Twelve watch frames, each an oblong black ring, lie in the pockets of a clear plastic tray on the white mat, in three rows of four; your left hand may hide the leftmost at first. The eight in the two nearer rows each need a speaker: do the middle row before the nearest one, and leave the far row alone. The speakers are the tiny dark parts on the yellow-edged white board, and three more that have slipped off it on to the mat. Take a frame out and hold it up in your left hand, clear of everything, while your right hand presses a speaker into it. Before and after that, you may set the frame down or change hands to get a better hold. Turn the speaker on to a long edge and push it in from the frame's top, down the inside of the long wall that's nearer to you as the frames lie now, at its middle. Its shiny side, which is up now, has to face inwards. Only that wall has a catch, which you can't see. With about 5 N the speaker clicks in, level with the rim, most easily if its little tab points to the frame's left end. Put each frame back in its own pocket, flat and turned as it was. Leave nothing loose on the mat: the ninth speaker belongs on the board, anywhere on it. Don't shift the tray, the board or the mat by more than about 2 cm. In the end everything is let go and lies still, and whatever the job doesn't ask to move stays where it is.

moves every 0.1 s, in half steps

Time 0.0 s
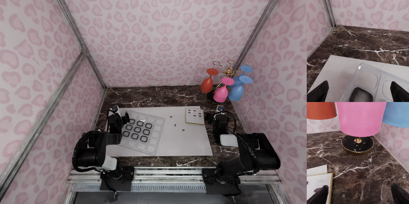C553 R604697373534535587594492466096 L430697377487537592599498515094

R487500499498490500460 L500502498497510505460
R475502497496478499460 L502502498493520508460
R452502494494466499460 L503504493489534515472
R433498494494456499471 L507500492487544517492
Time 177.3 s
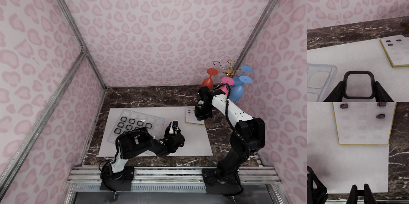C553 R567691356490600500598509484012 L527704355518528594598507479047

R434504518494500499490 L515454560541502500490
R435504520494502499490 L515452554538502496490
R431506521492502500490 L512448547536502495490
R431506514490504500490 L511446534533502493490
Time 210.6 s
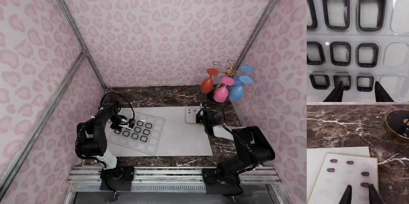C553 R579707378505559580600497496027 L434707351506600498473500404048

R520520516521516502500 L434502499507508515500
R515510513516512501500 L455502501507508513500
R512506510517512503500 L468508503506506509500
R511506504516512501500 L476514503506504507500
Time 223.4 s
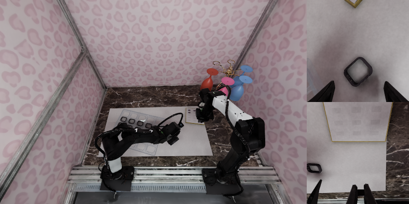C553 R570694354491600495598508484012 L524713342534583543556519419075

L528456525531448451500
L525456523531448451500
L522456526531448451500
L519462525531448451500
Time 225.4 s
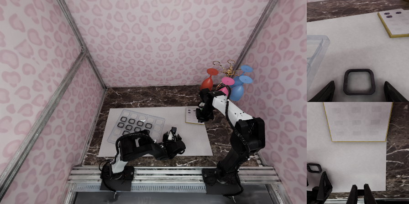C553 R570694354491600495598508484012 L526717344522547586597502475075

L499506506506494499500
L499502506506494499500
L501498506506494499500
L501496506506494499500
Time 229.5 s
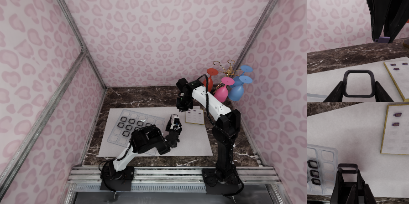C553 R537684369487599505598514486012 L529697365517502599598511483047

R441536494487502497490 L505494503
R461534492487502497490 L505496503
R475542487489502496490
R484548483489502496490
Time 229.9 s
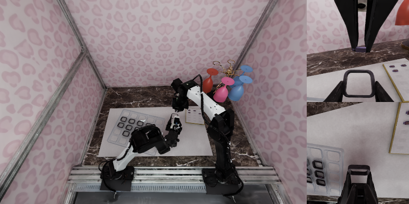C553 R532685370487599504598514485012 L530696366519500598598511481047

R485554479489500496490
R483554479489500496490
R483544485493500497490
R485538487
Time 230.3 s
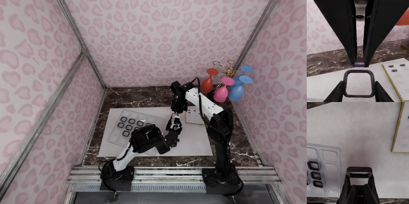C553 R531689368488599501598512484012 L530696366519500598598511481047

R487540486
R488540484
R489530486
R489522488
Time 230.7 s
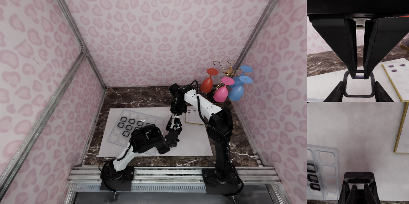C553 R531693367489599500598511484012 L530696366519500598598511481047

R492514489
R492510489
R493510487
R494508489
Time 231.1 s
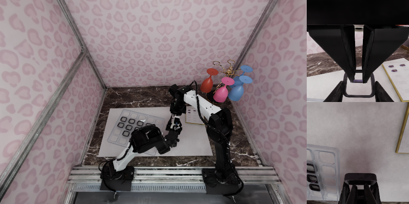C553 R530695366489599499598511484012 L530696366519500598598511481047

R496504493
hold
hold
hold
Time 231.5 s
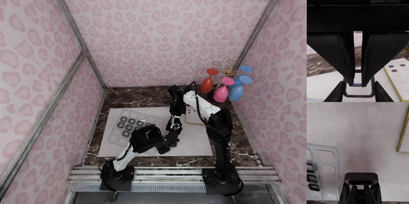C553 R530695366489599499598511484012 L530696366519500598597511481047

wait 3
R500506498
R500512498496500499490
R500516500
R498518500
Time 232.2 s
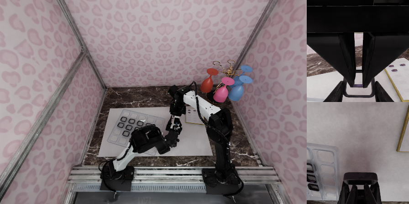C553 R530695365489599499598511484012 L530696366519500598597511481047

R500522500493500497490
R500526500493500497490
R500528500493500495490
R500532500491500496490
R500536500491500496490
R502540500489500494490
R502542498489500494490
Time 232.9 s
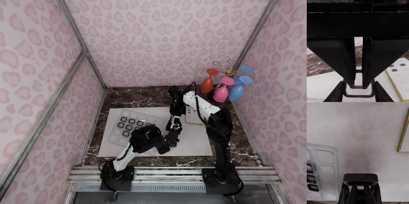C553 R530696365489599498598510484012 L530696366519501598597511481047

R502544498489500494490
R501538506493500495490
R500536510495500497490
R499538516496500499490
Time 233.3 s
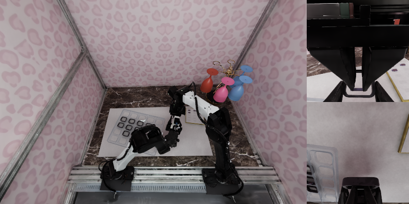C553 R530697366489599498598510484012 L530697366519501598597512481047

R501536516
R499540515
R499540516
R499536516
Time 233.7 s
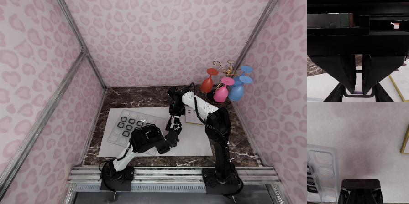C553 R529699365489599496598510484012 L530697366519501598597512481047

R502534518
R501530516
R501530516
R501530516
R501530516
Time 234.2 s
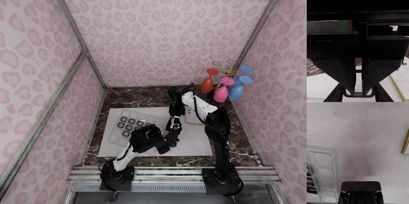C553 R529700366489599495598510484012 L529697366519502598597513481047

R501526516
R503518514 L502492502
R504510511 L502486500503500493490
R506504509 L504484499503500493490
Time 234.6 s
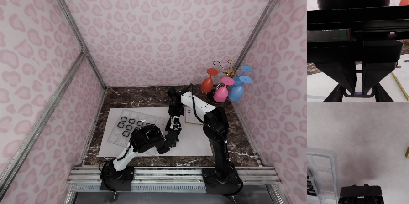C553 R528702366489599494598510484012 L529699366518503598597514482047

R506502509 L504484499503500493490
R506504507 L504484499503500493490
R506502507 L504484499503500493490
R506502507 L504486499503500493490
R506502507 L504486499503500495490
R506502507 L504486499
R506502507 L504486499
R506502507 L504486499
R505502505 L504486499
R505502505 L504486499
R505502505 L504488499
R505502505 L504488499
R505502505 L504488499
R505502505 L504488499
R505504505 L504490499
R503504505 L502490500
R503504505 L502490500
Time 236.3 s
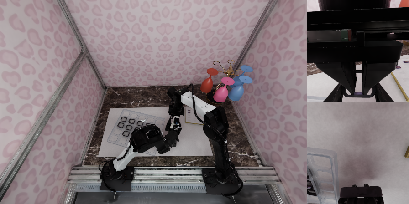C553 R528702366489599494598510484012 L529698367518503598597514482047

R503504505 L502490500
R503506505 L502492500
R503506505 L502492500
R503506505 L502494500
R503506505 L502494500
R503506505 L502494500
R503508504 L502494500
R503508504 L502496500
R503508504 L500496500
R503508504 L500496500
R503508504 L500496500
R503508504 L500496500
R503508504 L502496500
R503498495502500498514 L502496500
R503488487502500498510
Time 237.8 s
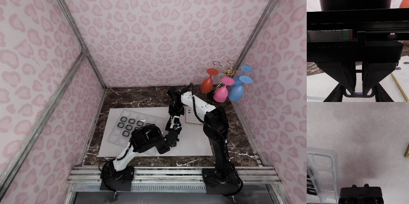C553 R528702367489599494598510484017 L529698367518502598598513482047

R503488487502500498507
R503490487
R503494487
R503496487 L500504498
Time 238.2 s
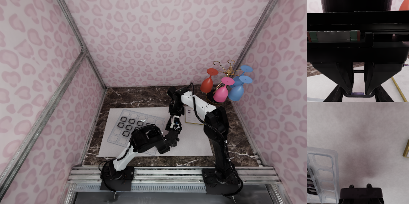C553 R529701367489599495598510484020 L529697367518501598598512483047

R503496487 L500506498
R503486485 L498504498
R503476483502500500500 L500504498
R501456484507500503500 L500506498
R501440485511500506500 L498506500
R499444488511500504500 L498508500
R499456488509500502500 L498518500495500507490
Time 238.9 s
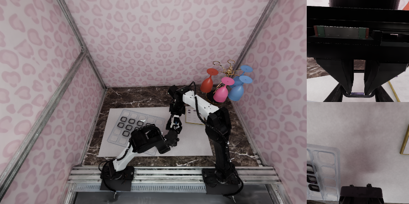C553 R529697366487599498598512484020 L530693366518497598598508482047

R499468488506500501500 L496530501492500512490
R498474488 L496534501493500514490
R497474486 L496534501493500514490
R498474488 L496534501493500514490
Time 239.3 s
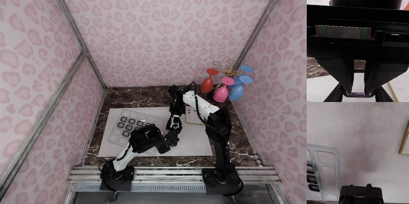C553 R529696366488599498598511485020 L530693366518497598598507482047

R498474488 L496532501493500514490
R493474487 L494528501495500513490
R491482486499500506500 L494524501496500511490
R492494481493500506500 L493520504496498509490
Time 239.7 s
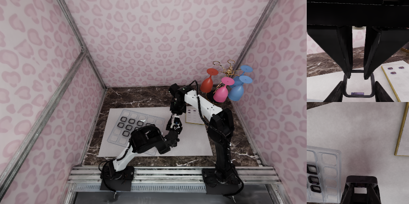C553 R530693368488599505598512485020 L530695366519500598598509481047

R494504481491498504500 L493516506497498507490
R494506481490498502500 L493512506
R496506482490498502500 L495508503
R497504484492498502500 L496506503
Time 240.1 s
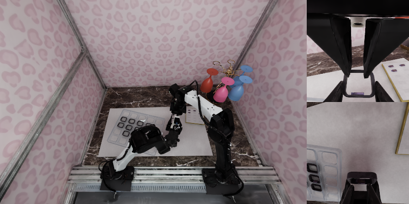C553 R530693367487599503598513484020 L530696366519501598598511481047

R498504488494498501500 L496504503
R498504492 L496504503
R499504496 L498504502
R498502500 L498504500
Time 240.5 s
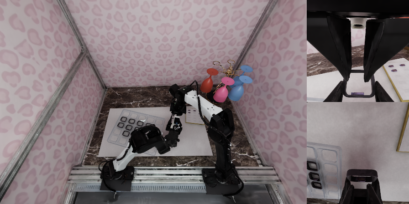C553 R530693366487599501598513484020 L530696366519501598598511481047

L498504500
L498504502
L498504500
L498504500
L500504500
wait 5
R512490508500500500509 L500504500
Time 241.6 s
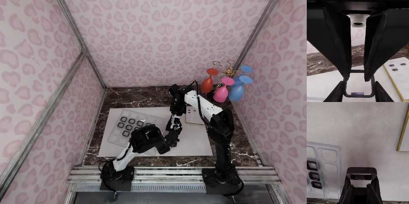C553 R530693366487599501598513484021 L530697366519501598598511481047

R523478512500500500509 L500510500
R552482505500500500507 L500516500
R576494494 L500518500
R579502487 L500512500
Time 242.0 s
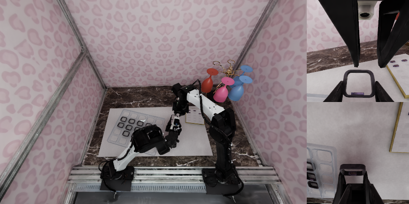C553 R536693366489599498598511484027 L529701366519502598597513481047

R582494483 L502510502
R577486486509498504500 L502508502
R565486488509496506500 L504506501
R570490492517494505500 L503502493493500495490
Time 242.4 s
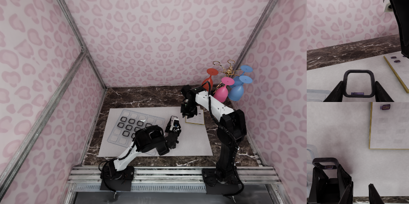C553 R548694362489599497598510483027 L529704365519503598597514481047

R574494493525490503500 L503496483485500495490
R565496490525488501500 L502494481483500495490
R571492499536486498500 L498490464472500494490
R575494507548482496500 L499492447461500492490
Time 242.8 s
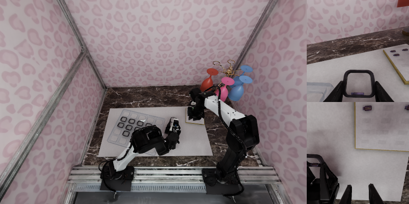C553 R558695358488599505599512489027 L528706363519513597597512479047

R582500501553480491500 L494502432454500493490
R582494509557478490500 L489512427448500497490
R570490520561476489500 L483532428449498500490
R558490525557478490500 L477546431454498506490
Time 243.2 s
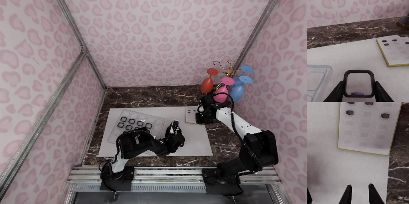C553 R570697354490596524599510500027 L529706353521533592597503476047

R542488526547482492500 L478540445464498505490
R531486530543484493500 L484534461478498503507
R524486528540486494500 L488522474487496499500
R523488520537488492500 L494514479495496495500
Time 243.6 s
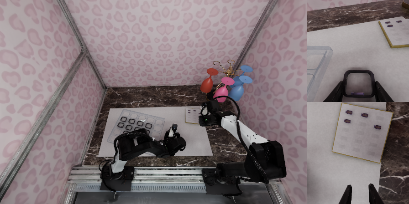C553 R574698355490592538599507510027 L527712348520544587597503476048

R522486518534492495500 L496514480
R520484518530494496500 L495516485
R520484518530494496500 L496516491
R518484517530494496500 L496516493
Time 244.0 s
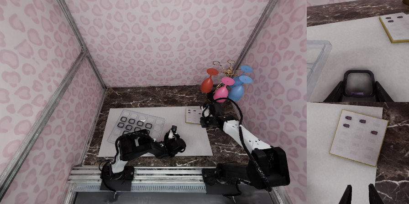C553 R576698356490588546599504514027 L526715346520546587597503476048

R517486513530494496500 L499514494
R515484515528494496500 L499512494
R512484516524496497500 L499506496
R508484517520498498500 L499500496
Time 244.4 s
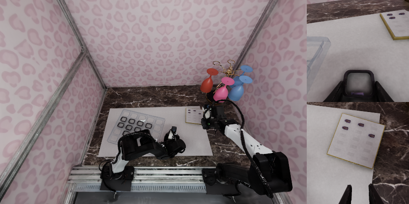C553 R578698356490585552598501518027 L526717346520546587597503477048

R507484513516500499500 L499498496
R506486511515500501500 L499498494
R506488509512500499500 L497498495
R506490507510502500500 L497498495
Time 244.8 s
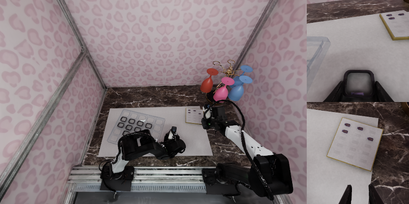C553 R578697357490582556598500518027 L526717346520545587597502477048

R503492505506500501500 L497498496
R503496504
L496498501
L496498501
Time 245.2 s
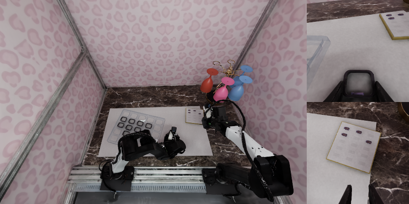C553 R579696358490581558598499518027 L526717345520545587597501477048

hold
hold
hold
hold
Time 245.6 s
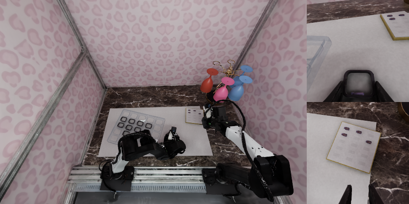C553 R579696358490581558598499518027 L526717345519545587597502478048

hold
hold
L500500500500502500514
L500500500500502500510
L502500500500502500505
